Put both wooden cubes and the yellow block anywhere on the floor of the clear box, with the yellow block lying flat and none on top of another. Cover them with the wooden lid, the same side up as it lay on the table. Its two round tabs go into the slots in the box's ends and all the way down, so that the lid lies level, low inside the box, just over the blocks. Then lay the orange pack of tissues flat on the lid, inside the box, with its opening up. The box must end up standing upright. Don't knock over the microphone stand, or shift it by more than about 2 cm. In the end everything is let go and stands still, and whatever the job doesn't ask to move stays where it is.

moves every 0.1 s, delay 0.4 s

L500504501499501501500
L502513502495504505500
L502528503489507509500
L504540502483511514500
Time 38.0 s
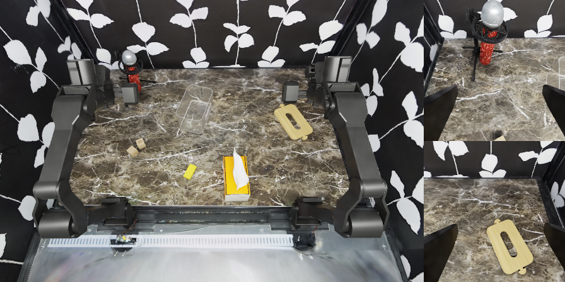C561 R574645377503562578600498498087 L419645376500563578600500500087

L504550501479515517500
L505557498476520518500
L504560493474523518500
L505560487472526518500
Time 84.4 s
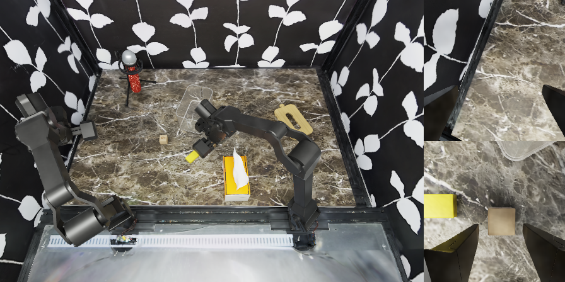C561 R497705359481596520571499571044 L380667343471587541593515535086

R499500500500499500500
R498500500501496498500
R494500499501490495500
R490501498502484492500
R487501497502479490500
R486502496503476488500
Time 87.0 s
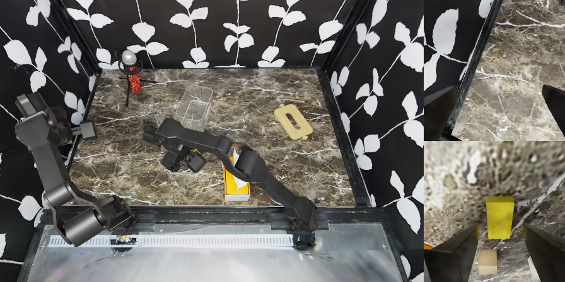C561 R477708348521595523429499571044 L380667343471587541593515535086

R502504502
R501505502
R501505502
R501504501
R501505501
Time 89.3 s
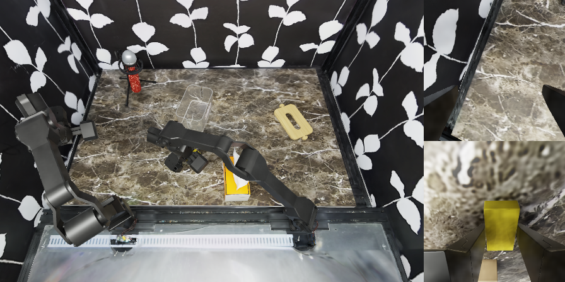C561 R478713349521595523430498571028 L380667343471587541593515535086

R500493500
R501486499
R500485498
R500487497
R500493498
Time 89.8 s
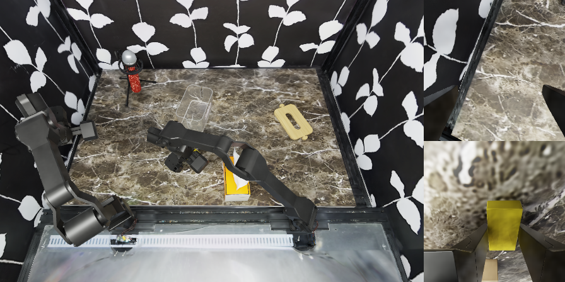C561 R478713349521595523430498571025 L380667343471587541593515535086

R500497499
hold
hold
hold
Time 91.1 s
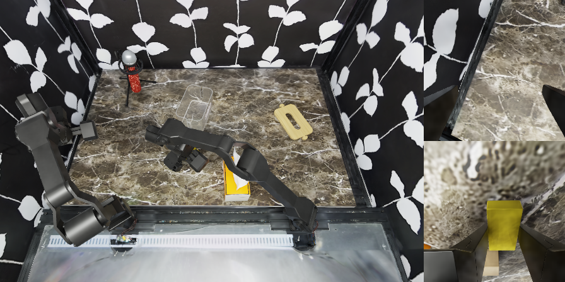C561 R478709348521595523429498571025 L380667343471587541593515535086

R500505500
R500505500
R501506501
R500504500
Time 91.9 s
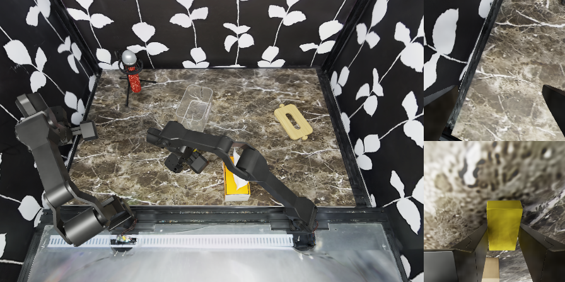C561 R478713349521595523429498571025 L380667343471587541593515535086

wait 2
R501501500500500500540
R500500500500500500540
R500499500500500500540
R500498500500500500537
R498493498500500500517
R497486497500500500509
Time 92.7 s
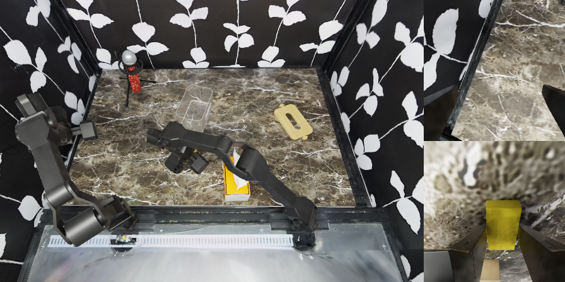C561 R478713348521595523429499571038 L380667343471587541593515535086

R496482496
R497482496
R500483497500502501500
R503484498500504502500
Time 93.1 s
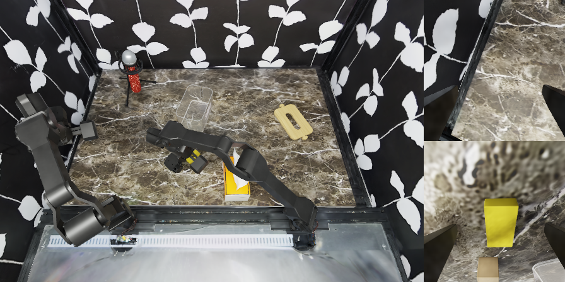C561 R477710348520595523429498571086 L380667343471587541593515535086

R508478502501508504500
R514472505502511506500
R515474504502511506500
R514479504501510505500
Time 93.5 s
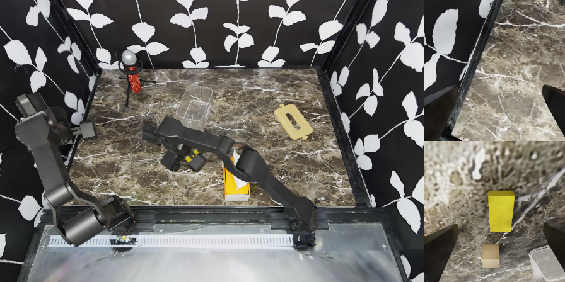C561 R477704347520595522431498572086 L380667343471587541593515535086

R508489502500505503500
R503496501
hold
hold
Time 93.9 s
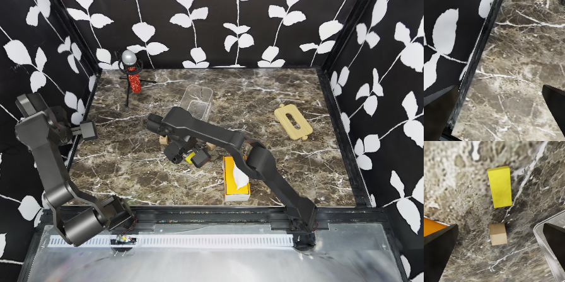C561 R483694349516596522442491581086 L380667343471587541593515535086

hold
R502498502501502501500
R509494509501509504500
R519489517502518509500
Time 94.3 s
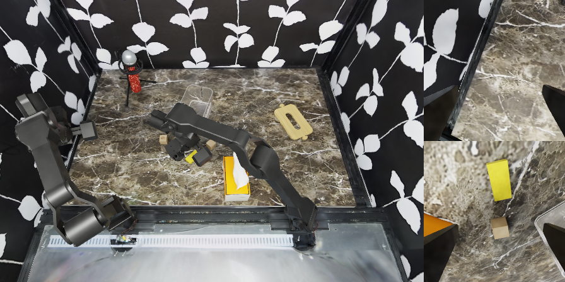C561 R483693349515596522444490582086 L380667343471587541593515535086

R529483525504528514500
R539480529505534518500
R547479529505539521500
R555478528506543523500
R559478524506545525500
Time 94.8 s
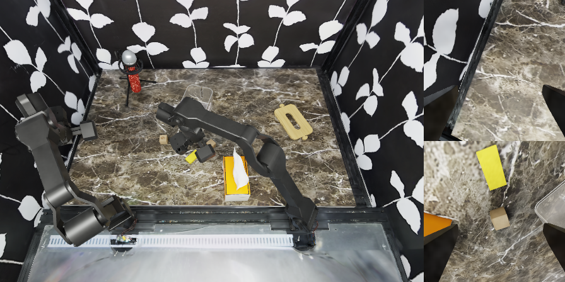C561 R490688355510597522465483592086 L380667343471587541593515535086

R562481518506545525500
R562484512506544525500
R559487506507542525500
R554491501507538524500
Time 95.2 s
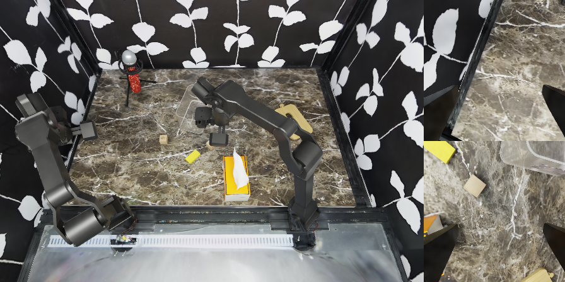C561 R509681365497596528520473594086 L380667343471587541593515535086

R546494497506533521500
R538497495505527517500
R527498496505519513500
R515500497503511508500
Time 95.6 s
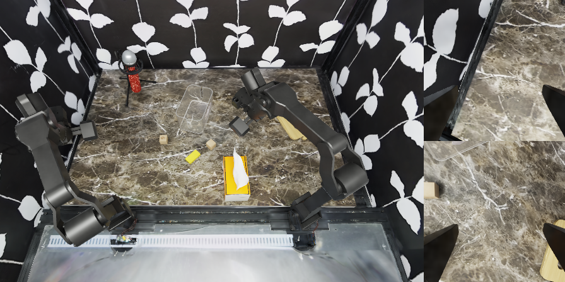C561 R536674369485588545582485556086 L380667343471587541593515535086

R506499499501504503500
hold
hold
hold
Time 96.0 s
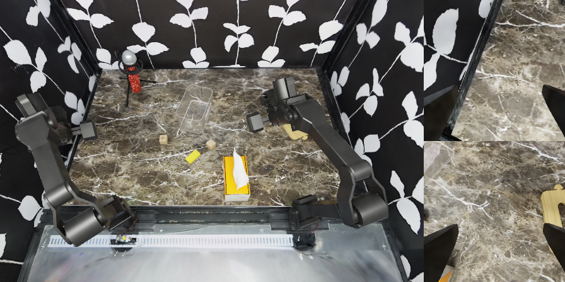C561 R547673367484582554595498531086 L380667343471587541593515535086

hold
hold
L502501502
L506504508501503500500
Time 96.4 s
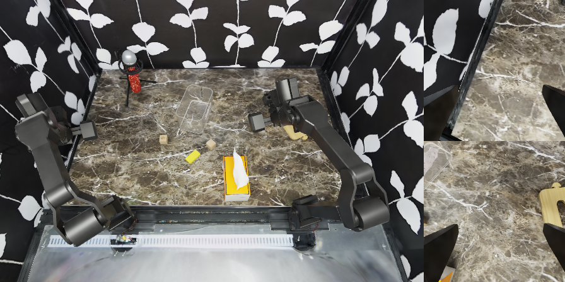C561 R547673367484582555596500529086 L380667343471587541593515535086

L514509516502507500500
L522514523502510499500
L531519528502513499500
L540523530503516499500
L549525530503518498500
L557528527503520498500
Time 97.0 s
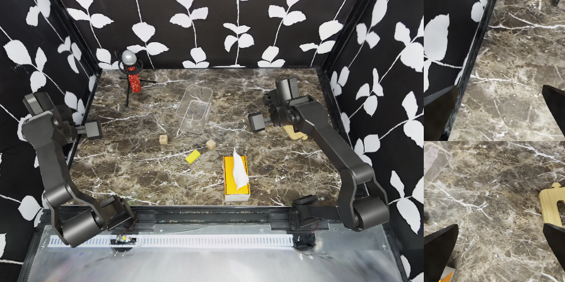C561 R547673367484582555596500529086 L383669347473586544595515529086

L565530522503522497500
L570531514504523497500
L574531506503523496500
L575531497503523496500
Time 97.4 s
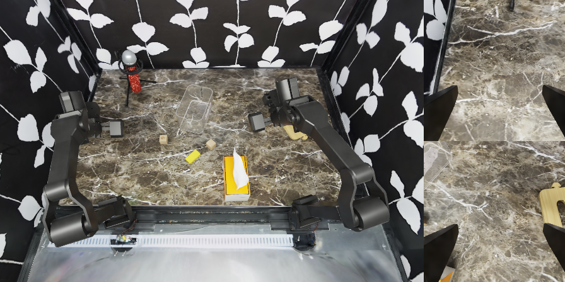C561 R547673367484582555596500529086 L403680360488584553599512504086

L573530488502523496500
L569528480502522496500
L563525474502520496500
L555523470501519496500
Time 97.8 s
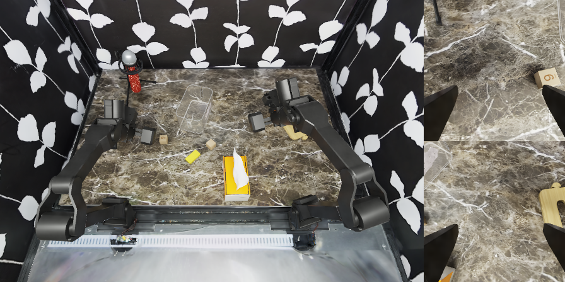C561 R547673367484582555596500529086 L432692364510581557596508472086

L546521468500518496500
L537518470500515497500
L529514474500512497500
L520510480500509498500
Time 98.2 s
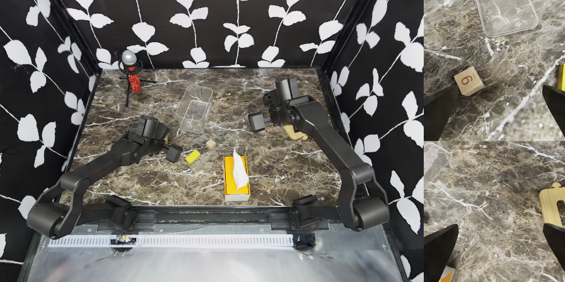C561 R547673367484582555596500529086 L457702354531579553584504446086

L511506488500505499500
L504502495
hold
hold
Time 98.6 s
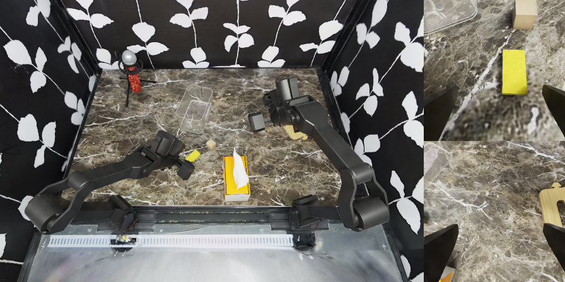C561 R547673367484582555596500529086 L469708345543577547574501432086

hold
hold
L501503500500500500460
L502504502500500500460
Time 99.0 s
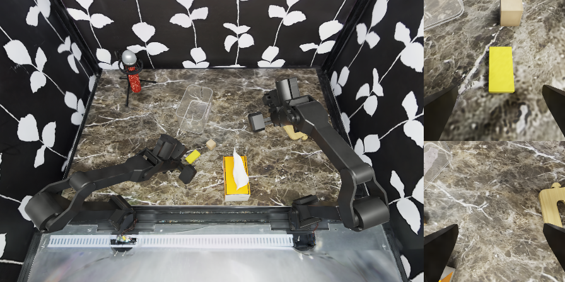C561 R547673367484582555596500529086 L470709343544577546572500430086

L503504502500500500474
L503504502500500500495
L502503502500500500509
L502504502
L503503502
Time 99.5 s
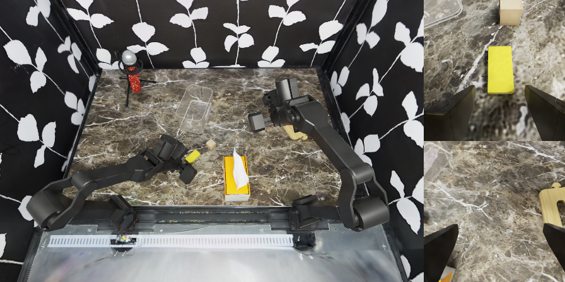C561 R547673367484582555596500529086 L471710343544577546571500430043

L503503502
L503503502
L503504502
L503504502
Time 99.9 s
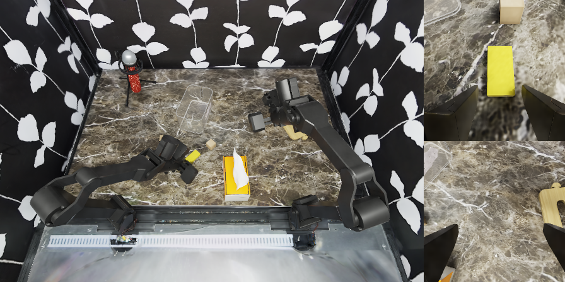C561 R547673367484582555596500529086 L472711344544577546571500430044

L502504502
L502502501
hold
hold
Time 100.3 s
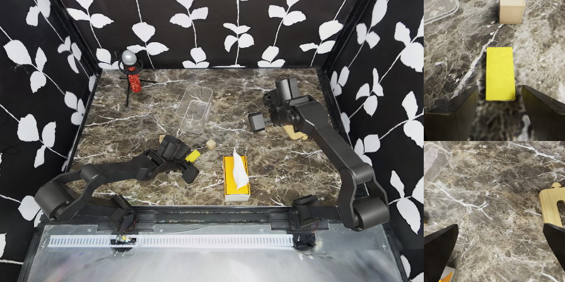C561 R547673367484582555596500529086 L473713345544577546571500430044

hold
hold
hold
hold
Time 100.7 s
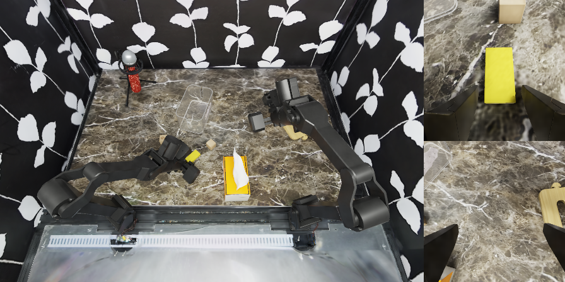C561 R547673367484582555596500529086 L473713345544577546571500430044

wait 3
L500500501500500500460
L500500501500500500460
L500500500500500499471
L500500500500500500477
L500501500500500500477
L500500500500500500477
L499491500
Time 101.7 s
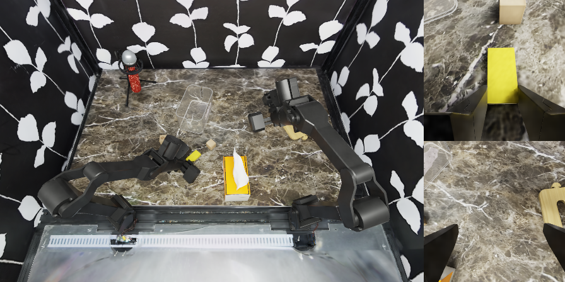C561 R547673367484582555596500529086 L473713345545577546572500430025

L500480500
L500471503
L501469505500499500490
L502464514499498501490
L502461522498497502490
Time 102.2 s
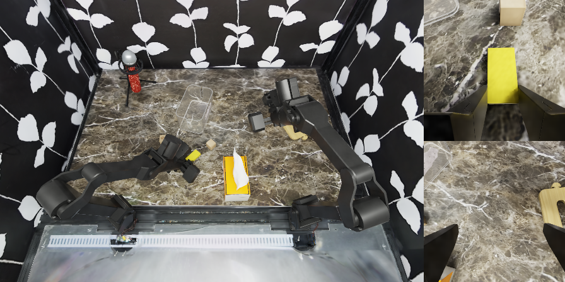C561 R547673367484582555596500529086 L473711345544577546572500430024

L503461529497496503490
L503464531496496503490
L503466533496495503490
L503468534496495503490
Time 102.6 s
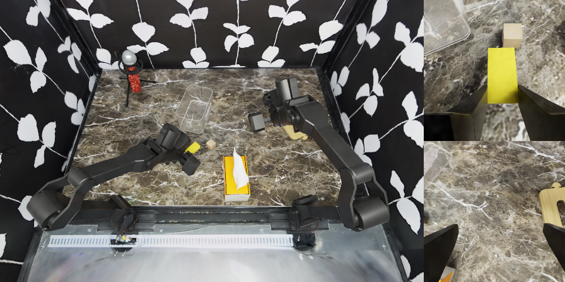C561 R547673367484582555596500529086 L474696350542578546574500432024

L503475529496496503490
L503480525497497502490
L501490514
L501497504
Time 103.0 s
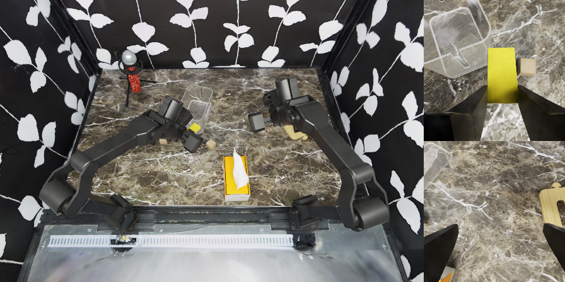C561 R547673367484582555596500529086 L475684362536582544577500436024

L500500500
hold
L501499502
L502497507499499501490
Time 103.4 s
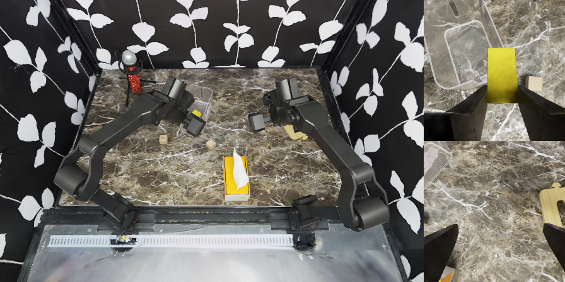C561 R547673367484582555596500529086 L475678370532585542580499440024

L504496513498498502490
L505495519497497502490
L505494525497496502490
L505495528496496503490
L504497530495496503490
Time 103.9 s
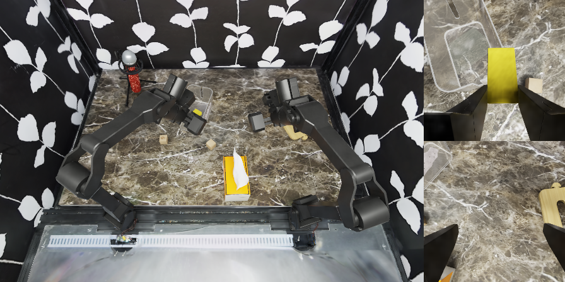C561 R547673367484582555596500529086 L476677372531586541580500440024

L504498531495495503490
L503501530495495503490
L502503527496495503490
L500505524496496503490
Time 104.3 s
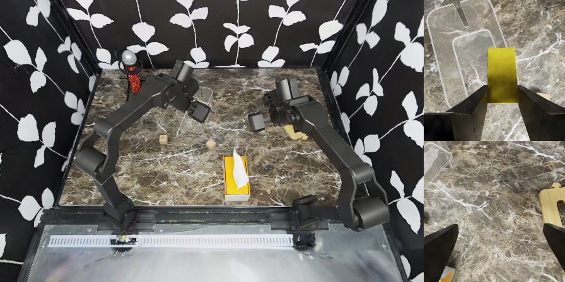C561 R547673367484582555596500529086 L479676383525589538583500445024

L499506521496496502490
L498507517496496502490
L499506512498497502490
L499503507
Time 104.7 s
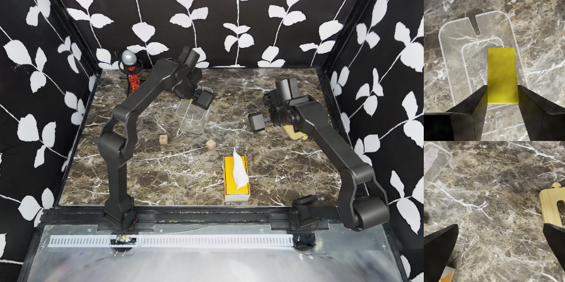C561 R547673367484582555596500529086 L479677393520592534587500450024

L500501503
hold
hold
hold
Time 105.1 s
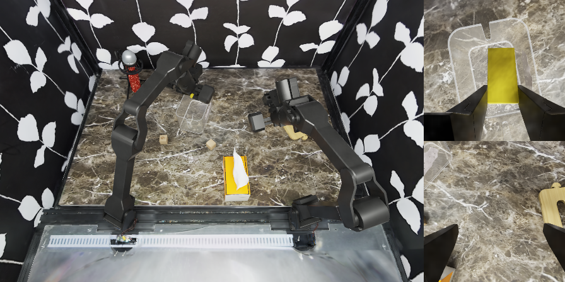C561 R547673367484582555596500529086 L479679399515594531589501454024

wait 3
L500504500498500500490
L499508500
L499510500497500501490
L500511499497500502490
L500509500
L500509500498499501490
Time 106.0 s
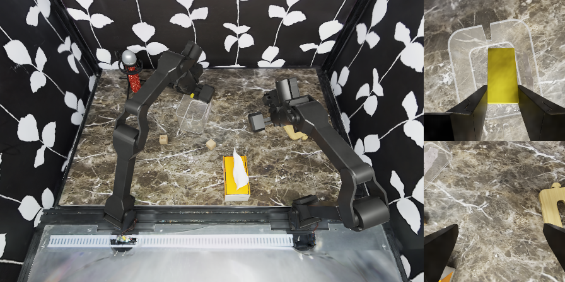C561 R547673367484582555596500529086 L478681399515594530589500454024

L499510500498499501490
L500509499498500501490
L499510500497500502490
L500510500497500502490
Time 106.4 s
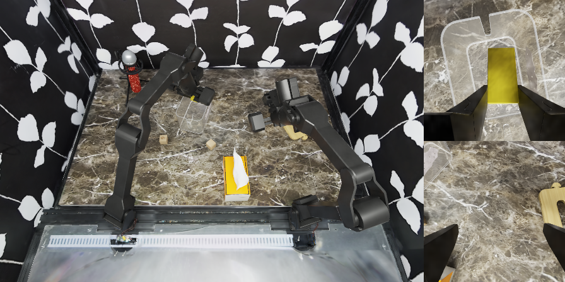C561 R547673367484582555596500529086 L479685399514595527589500454024

L500511500
L500510500498500501490
L500510500
L500509500498500501490
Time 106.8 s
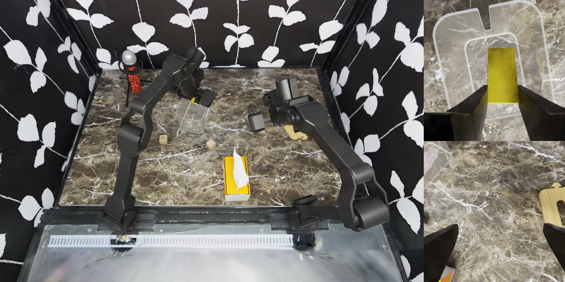C561 R547673367484582555596500529086 L478689399511597523589500455024

L500511499497500501490
L500509500497500501490
L500509500
L500507500498500501490
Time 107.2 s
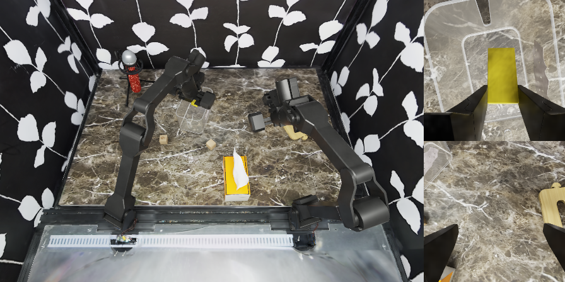C561 R547673367484582555596500529086 L478692399510597521589500455024

L500507499
L500506499499500501490
L500506500499500501490
L499505500
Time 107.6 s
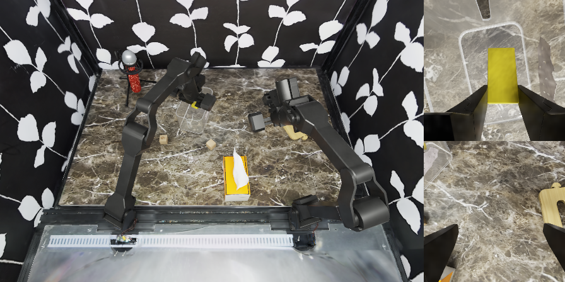C561 R547673367484582555596500529086 L478696399509598518589501455024

L500505500498500501490
L500505500
L500504500
L500505499
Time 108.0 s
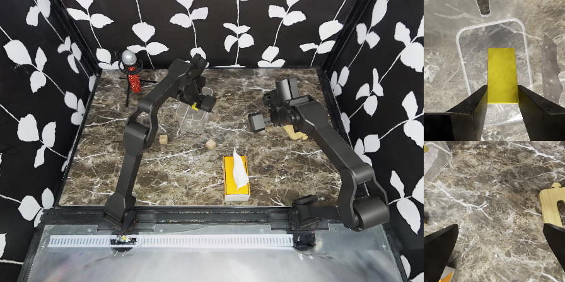C561 R547673367484582555596500529086 L478698399508598516589501455024

L499505500499500501490
L500504500
L500504500498500501490
L500506499
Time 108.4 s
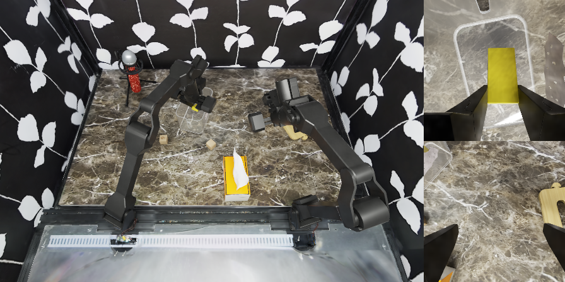C561 R547673367484582555596500529086 L478700399507599515589501455024

L500505499
L500503500
hold
hold
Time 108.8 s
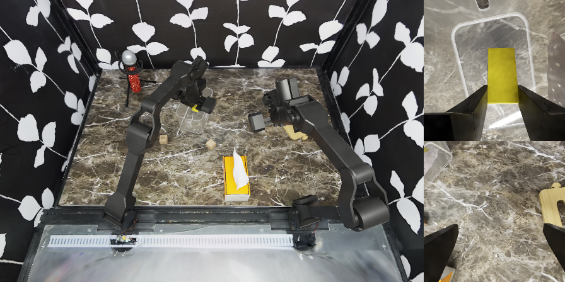C561 R547673367484582555596500529086 L478702399506599513589501455024

hold
hold
L500500500499500500522
L500499500500500500522
